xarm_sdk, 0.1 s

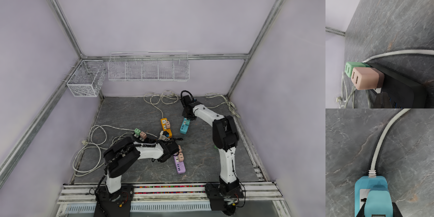R 483 -173 68, 43 -19 -88, -40 -92 0, 26. L 286 116 71, 77 44 -46, -15 -57 -80, 0. Camera -109 41 884, 63 -1 -77, -2 -100 0
right.set_servo_cartesian([482.8, -173.3, 68.3, -180.0, -28.2, -23.4])
right.set_gripper_position(243)
left.set_servo_cartesian([286.1, 116.0, 70.8, -119.8, -22.0, -48.3])
left.set_gripper_position(0)

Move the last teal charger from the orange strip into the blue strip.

right.set_servo_cartesian([478.7, -172.5, 58.0, -179.5, -26.6, -23.1])
right.set_gripper_position(0)
left.set_servo_cartesian([286.1, 116.0, 70.8, -119.9, -22.1, -48.1])
